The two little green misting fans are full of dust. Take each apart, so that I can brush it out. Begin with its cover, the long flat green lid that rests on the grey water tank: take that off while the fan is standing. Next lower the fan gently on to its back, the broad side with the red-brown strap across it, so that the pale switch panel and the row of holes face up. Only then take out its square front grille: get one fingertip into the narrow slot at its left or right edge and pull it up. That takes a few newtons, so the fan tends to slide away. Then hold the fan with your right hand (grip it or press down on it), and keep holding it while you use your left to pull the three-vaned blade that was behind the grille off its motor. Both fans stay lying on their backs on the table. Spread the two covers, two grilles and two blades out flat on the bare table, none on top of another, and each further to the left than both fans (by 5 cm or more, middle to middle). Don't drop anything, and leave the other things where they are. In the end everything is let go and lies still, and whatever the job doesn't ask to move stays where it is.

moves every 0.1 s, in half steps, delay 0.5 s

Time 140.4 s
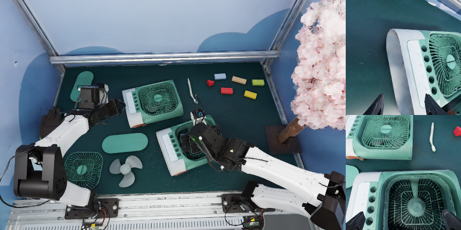C561 R522686337473571565594505534096 L441699373530572562591460503054

L542496486481560572500
L547500489481562570500
L555512491481562568500
L563520494483564569500
L571536493484562565500
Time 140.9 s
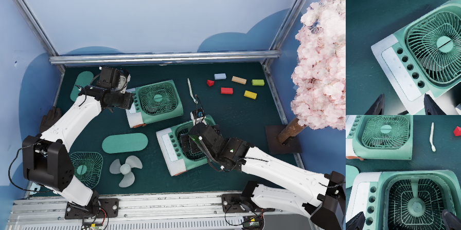C561 R522686337473571565594505534096 L452689375515584552595503469051

L575544491484560559500
L569550491485550551500
L563550490488544543500
L539538488491530531500
L521526488492520523500
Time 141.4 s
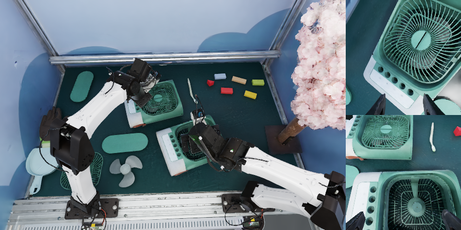C561 R522686337473571565594505534096 L468689378501589545567533433049

L503510490494510516500
L495500493497504512500
L489500493495500510500
L489500493495498508500
L491500491495498508500
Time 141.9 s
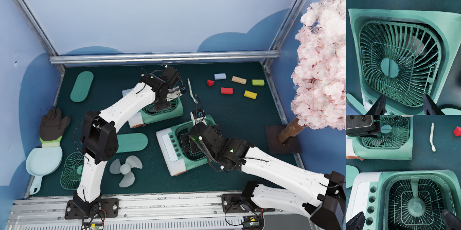C561 R522686337473571565594505534096 L485699379493591541534541415049

L491502491495498508500
L491504491495498506500
L495504493
L496502496
hold
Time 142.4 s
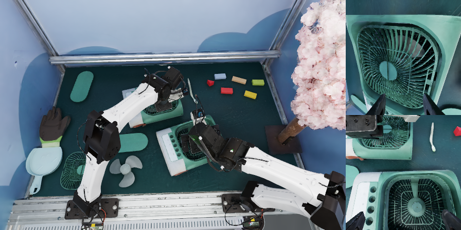C561 R522686337473571565594505534096 L485699379492590542530542414049

hold
hold
hold
hold
hold
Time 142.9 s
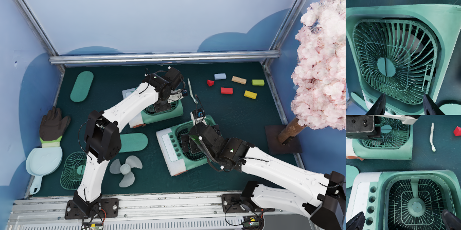C561 R522686337473571565594505534096 L484699378489591540529541414049

L506502501500500500500
L508502501500502500500
L510506499500504502500
L513510495
L510510497500504502500
L510508497500504502500
L506504501
L502504502
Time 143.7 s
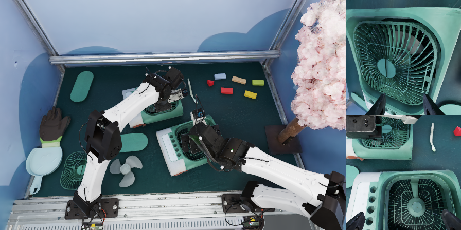C561 R522686337473571565594505534096 L485699378489591540529541414049

hold
hold
hold
L500504504
L500506504
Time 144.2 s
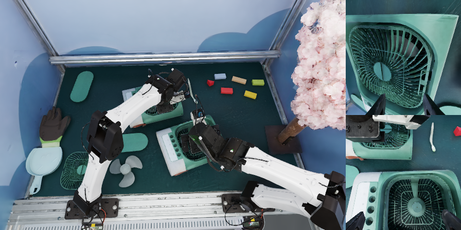C561 R522686337473571565594505534096 L486700377489591540527541413049

L497514506498500502500
L493522507
L493530507495500506500
L495530510495500506500
L493528509496500504500
L493524511496498504500
L491518513
L491518513
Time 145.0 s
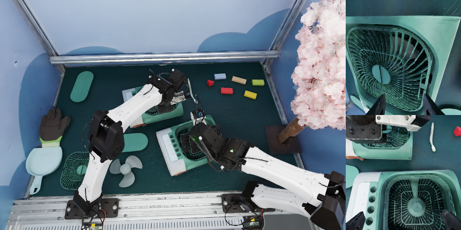C561 R522686337473571565594505534096 L487702378488591539527541413049

L489516511496498502500
L491514511
L493512507
L492508503
L494504501
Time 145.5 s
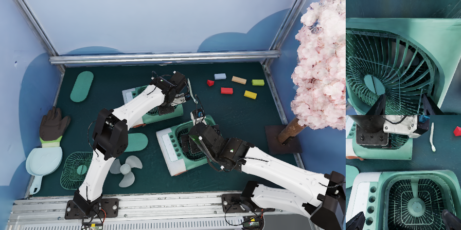C561 R522686337473571565594505534096 L487707379486592537526540412049

L494504501
L494504501
L494504501
L494504501
L494502501
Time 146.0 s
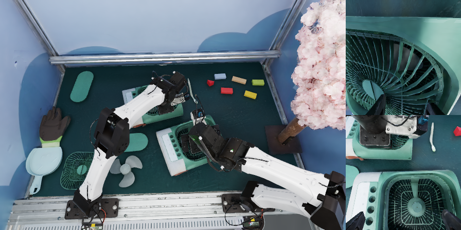C561 R522686337472571565594505534096 L486710381485592537527539412049

L494502501
L496502502
L496500502
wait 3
L508492517512500497500
L521482534525500494500
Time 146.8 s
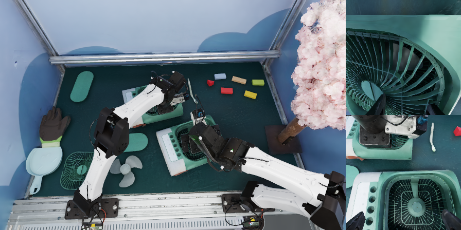C561 R522686337472571565594505534096 L486710381486592536526538411049

L517478532533502495500
L512476525538502498500
L505474511538504502500
L499474506538502506500
L500472502535502508500
L498472502533500509500
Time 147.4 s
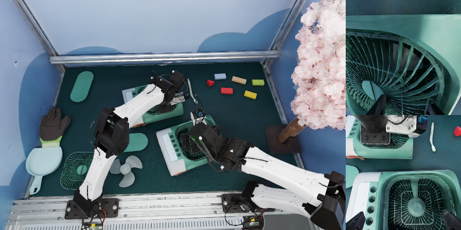C561 R522686337472571565594505534096 L486710382486592537527539412049

L496470498529500509500
L494466495527500511500
L497454494525502509493
L499444492523502508493
L502428496525502507485
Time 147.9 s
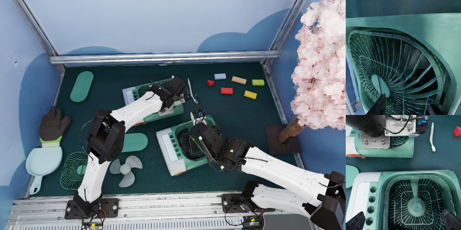C561 R522686337472571565594505534096 L486708384485582555524557421049

L504414500528502505489
L501402508530502501480
L497398514528502499486
L498404516524500496482
L503414514520500496489
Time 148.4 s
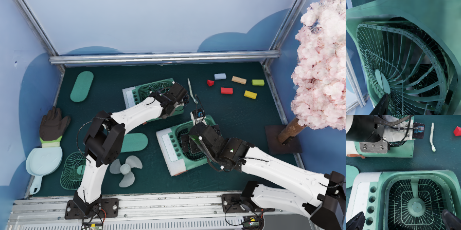C561 R522686337472571565594505534096 L484707384479575562519566427043

L505430513517500494485
L506460499507504495490
L508482485498506496495
L506494477494506499500
L505492470490506501500
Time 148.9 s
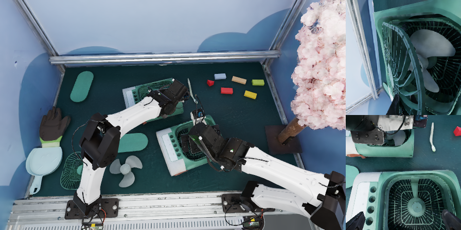C561 R522686337472571565594505534096 L483696386476565572515575436012

L506490464488508503496
L506474464490506503496
L506460462490506501496
L511442467494506497496
L517432472501506494496
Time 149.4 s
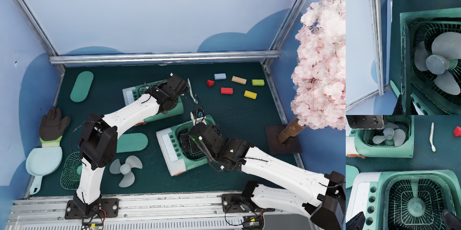C561 R522686337472571565594505534096 L482690390475560576517580442005

L522428480505506488496
L523430486509504487496
L519440488509504487496
L517448488509502489496
L515456487509502489496
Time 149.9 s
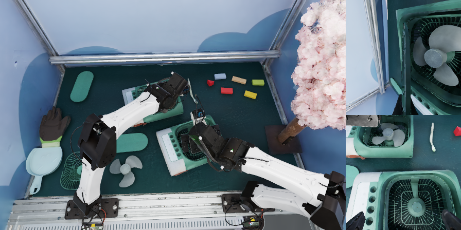C561 R522686337472571565594505534096 L481688387473564572514577437005

L515454487509502489496
L517456490509502487496
L517456490509502487496
L515456489509502489496
L509464495509502491496
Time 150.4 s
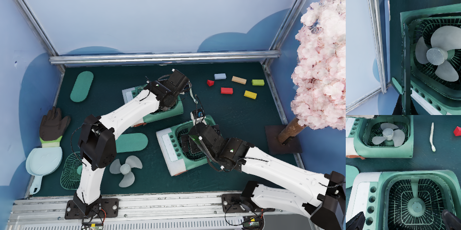C561 R522686337472571565594505534096 L482684387474564572513576437005

L504478498505500494496
L502496502
L502508504
L500512502
L500512502
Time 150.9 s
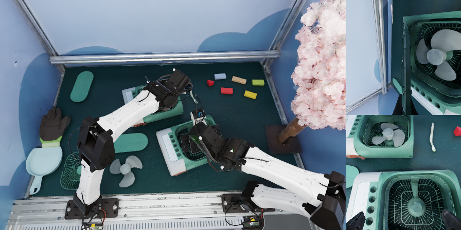C561 R522686337472571565594505534096 L484681385476564574514577438005

L500512502
L500512502
L500512502
L500512502
L500512502
L500512502
L502510502
L500506500
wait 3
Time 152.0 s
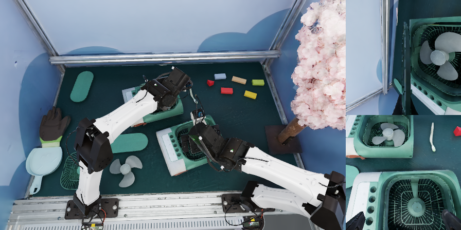C561 R522686337472571565594505534096 L485677385479562575517578440005

L491492507502502500496
L481486512502506502496
L450476519504506504496
L415466522504506504496
L381448526506504503496
L367426529508506501496
L364426531510510497496
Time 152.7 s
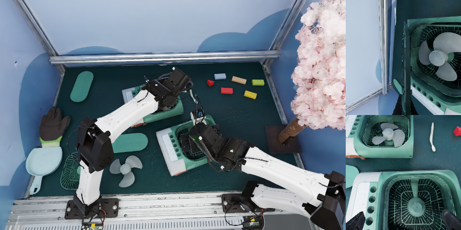C561 R522686337472571565594505534096 L485678385479563575516578440005

L366438531510516497496
L369460523510522497496
L371470519512526497496
L375482502514528497496
L381486488518528498496
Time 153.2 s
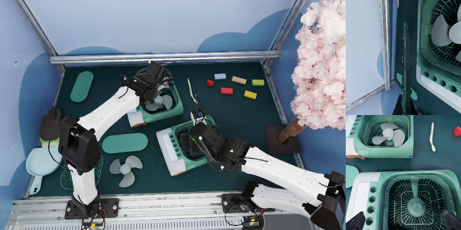C561 R522686337472571565594505534096 L467677390476563573514577438005

L395504460518528498496
L409518441518528498496
L434536419518526498496
L451546409518522498496
L472550413518518500496
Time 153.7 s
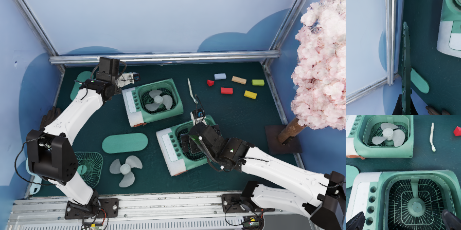C561 R522686337472571565594505534096 L434675394479563575513578438005

L482546422518514500496
L493542447518512500496
L497540466516510500496
L505532490514508501514
L506524503514508501500
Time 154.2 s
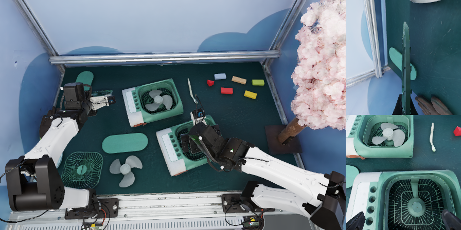C561 R522686337472571565594505534096 L409690375486563576511578438005

L505520513514506501500
L505528511512506501493
L503532508510506501500
L503532506510504501500
L504534504508504501510
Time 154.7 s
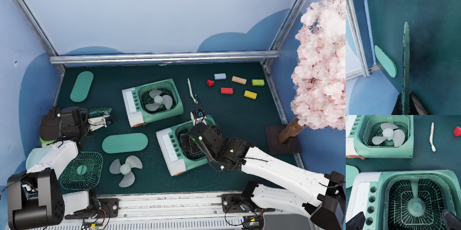C561 R522686337472571565594505534096 L407703363488563577510578438006

L504538502506504501510
L504538498502504498510
L507540495500504498500
L507528493500504498500
L507522493500504498500
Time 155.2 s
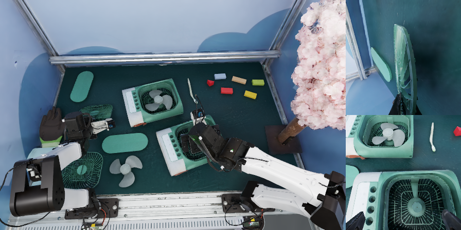C561 R522686337472571565594505534096 L407711363489561579509579440011

L505508494
L504502496
L505502494
L505502494
L507504493
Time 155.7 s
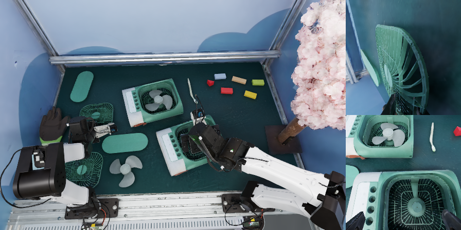C561 R522686337472571565594505534096 L407721362489563577510578438024

L505502494
hold
hold
hold
hold
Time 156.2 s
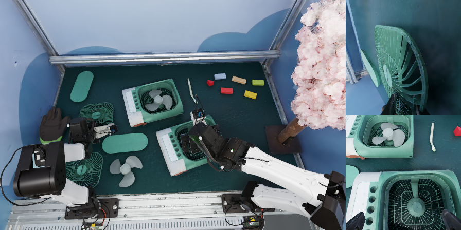C561 R522686337472571565594505534096 L407721362490563577510578438024

hold
R463478512511478511494 L506532464474500497500
R425454525522454522494 L509566427448498493500
R418452552532436525477 L513560411435498492500
R424460573538428524480 L514550403427498491500
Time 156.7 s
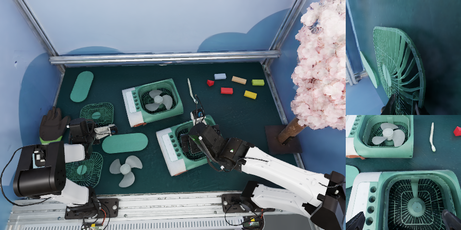C561 R522686337472571565594505534096 L408722362491563578509578438024

R441490593537422514461 L514532401423498490500
R446510599537414510471 L514516401423498488500
R450526602533408507460 L518486415433494485500
R448530597529404511474 L525458432443490482500
R444514603528406517477 L550426465460486476508
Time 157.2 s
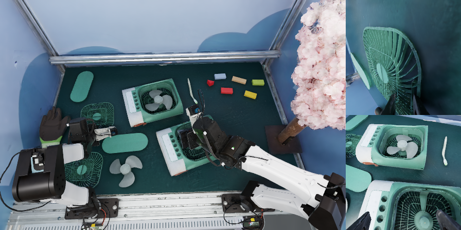C561 R516682342457563565587509549077 L409724358492571570510570429024

R445500611528410523489 L572410487469484471508
R451488612532424523495 L604406508476484461513
R457486606530436521500 L622408522476480455509
R467486571523452516500 L635424535477478449514
R477490546515464514500 L642438546477476446509
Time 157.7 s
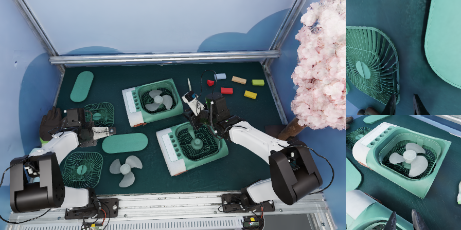C561 R512694367433558546561507579015 L410719351497590544516544412026

R487496511505476509500 L641454556477472446513
R494502495499482506500 L642460568481472446509
R497508488495488506500 L641478580483470448509
R499508490496490504500 L638492588483468452505
R501510494496492504500 L634516590484468458500
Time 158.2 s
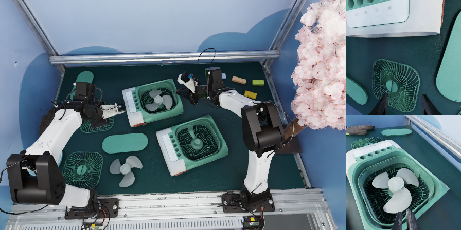C561 R505694393415544528529495595005 L431697362515590542529536411046

R501510494494494503500 L630530591486468462500
R500508496494496503500 L613546575487472471500
R500504498 L600552564488476479500
L572542545489482485500
L551528531493488491500
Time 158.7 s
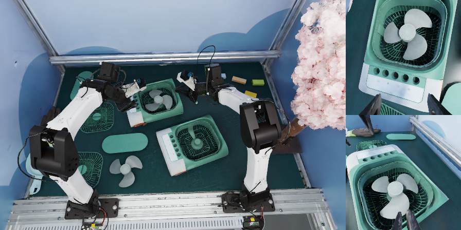C561 R503693394412542524523492597005 L458692379536584540549519415061

L526510519497490494500
L515500512498494498500
L509500507
L510502505
L510504505
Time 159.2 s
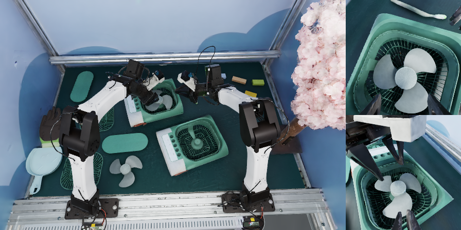C561 R503694393411541521521495598005 L478703391543582538561505421061

L508504503
L506506501
L500508496
L498508498
L496506498
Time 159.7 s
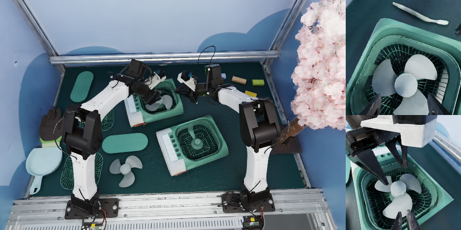C561 R503694393411541521520495598005 L480703393544581539563504422061

hold
hold
hold
hold
R500506502 L502502502
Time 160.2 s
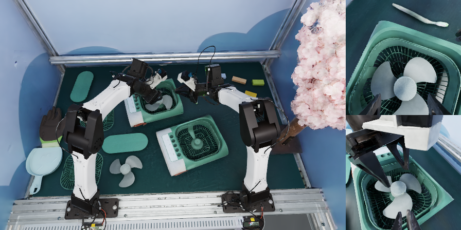C561 R503694393411541521521495598005 L481703393544581539563503422061

R500510502 L504506502
R500520500498502498500 L508518505498500500500
R500528498496502498500 L511528507496502500500
R500536498494502495500 L511536509496502502500
R500542496492502495500 L511536507494502501500
R501548494490502495500 L508530505
R503548492491502493500 L506526503496500502500
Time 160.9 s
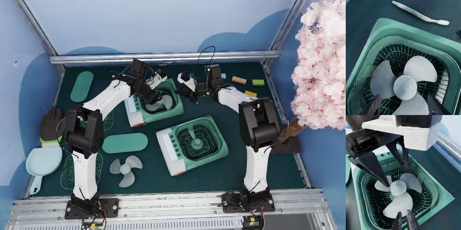C561 R503695393411541520521496598005 L481704393543582538563503423061

R505548490489504493500 L502522500
R507548487487504491500 L504522502496500500500
R510550483485504490500 L502518502
R512558479483506488500 L502514502
R512568477479506486500 L502506502
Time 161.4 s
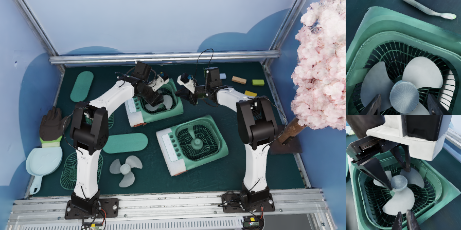C561 R503700393412543519521500598005 L482711394542584534563501422061

R515578473475508484500 L502506500
R517584472474508483500 L502506500
R517592470472508481500 L502506500
R517594468472508481500 L502506500
R517594468470508481500 L502506500
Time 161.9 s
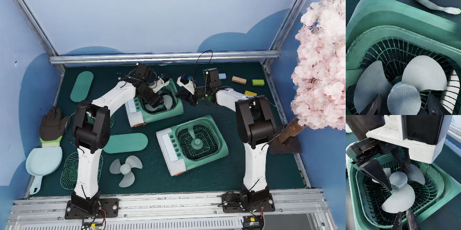C561 R504703393412544519522501598005 L482714394541585533563499422061

R519594468472508481500 L502506500
R517594470472508481500 L500506498
R517592470472508481500 L500504498
R517592470472508481500 L498504496
R517594470472508481500 L498504496
R517594470472508481500 L498504496
R517594470472508481500 L498504496
R517594470472508481500 L498504498
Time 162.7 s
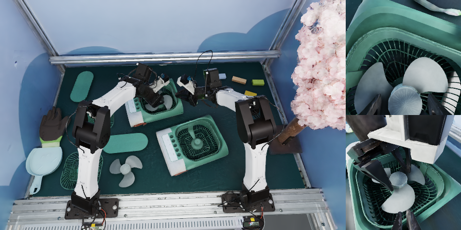C561 R504703394412544519522501598005 L483714394542585533563500422061

R517592470472508481500 L496504498
R517594470472508481500 L496504498
R517592470472508481500 L498504496
R517592470472508481500 L498504496
R517594470472508481500 L498504496
R517594470472508481500 L498504496
R517594470472508481500 L498502496
R517592470472508481500 L498502496
R519594470472508481500 L496502498
R517592470472508481500 L496502498
R517594470472508481500 L498502496
R517594470472508481500 L498502496
R517592470472508481500 L498502496
R517592470472508481500 L496502498
R517592470472508481500 L498502498
R517594470472508481500 L498502498498500502469
R517592470472508481500 L498502496498500502469
R517592470472508481500 L498500498498500502483
R517592470472508481500 L498498498498500502491
R517594470472508481500 L498492496498500502491
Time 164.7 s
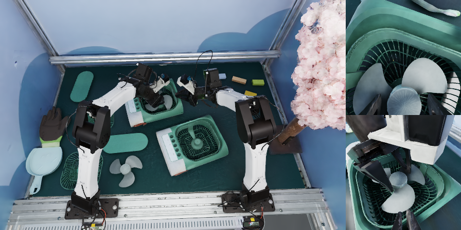C561 R504703394412544519522501598005 L483715394542584533563499422061

R517592470472508481500 L498488496498500502491
R517592470472508481500 L498478498
R517592470472508481500 L498470500500500502490
R519594470472508481500 L500452502504500500490
R519594472472510481500 L503436506508502497490
R521594472472510479500 L503412508515502495490
R521594474472510479500 L505388509521502492490
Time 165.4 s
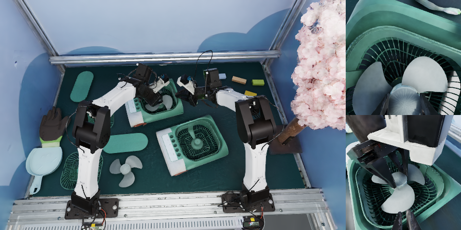C561 R504703393412544519522501598005 L483715394542585533563499422040

R521592474474510479500 L505370511525502490490
R521594474472510479500 L505358513529502489490
R521594474472510479500 L508370519529502489490
R521594474472510479500 L512388523529502489490
R521594474472510479500 L512408525525502490490
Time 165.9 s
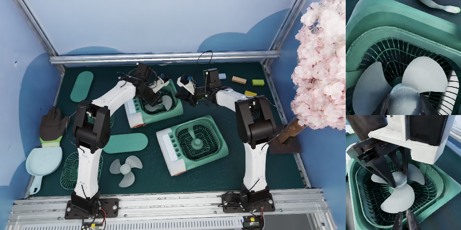C561 R503703393412543518521502598005 L482714393541586531563498423040

R521594474474510479500 L512418525525502490490
R521594474474510479500 L512418525525502490490
R521594474472510479500 L511418527525502490490
R521594474472510479500 L511418527525502490490
R521592474474510479500 L511418527525502490490
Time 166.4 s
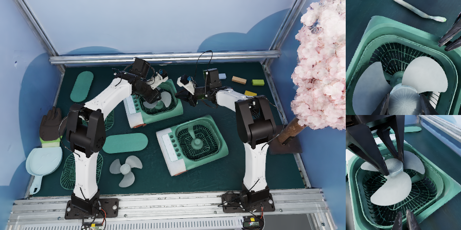C561 R503703393412543518521502598005 L481704391542585533563499423040

R521594474472510479500 L514422525523502492490
R521594474472510479500 L512440523519502494490
R521594474472510479500 L507472515511502495490
R521594474472510479500 L502502504
R521594474472510479500 L500518498
R521594474472510479500 L501518494
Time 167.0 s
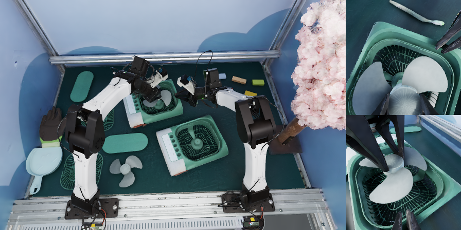C561 R503703393412543518521502598005 L482700392543583536563501423040

R521594474472510479500 L500518496
R521594474472510479500 L498518496
R521594474472510479500 L498518496
R521594474472510479500 L498518496
R521594474472510479500 L500514498
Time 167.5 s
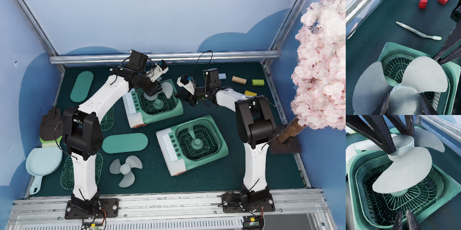C561 R503703393412543518521502598005 L483692395546578543563506422040

R521594474472510479500 L500510500
R521594474472510479500 L500508500
R521594474472510479500 L500508500
R521594474472510479500 L500508500
R521592474474510479500 L500508500
R521594474474510479500 L500508500
